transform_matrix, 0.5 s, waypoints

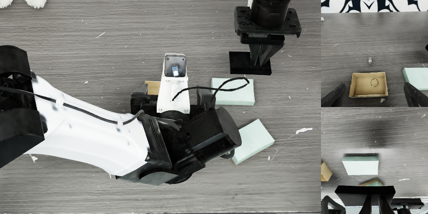R 307 -171 94, -26 0 -96, -4 -100 1, 11. L 251 -18 76, 90 -2 -44, -2 -100 0, 86. Camera -122 14 733, 46 -2 -89, 0 -100 2
right matrix: 0.964 -0.037 -0.262 0.307 -0.038 -0.999 0.002 -0.171 -0.262 0.008 -0.965 0.094; gripper: 0.011
left matrix: 0.437 -0.024 0.899 0.251 -0.010 -1.000 -0.022 -0.018 0.900 0.001 -0.437 0.076; gripper: 0.086

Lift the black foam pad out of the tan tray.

right gripper: 0.007
left matrix: 0.799 -0.026 0.601 0.261 -0.038 -0.999 0.008 -0.013 0.601 -0.029 -0.799 0.075; gripper: 0.087
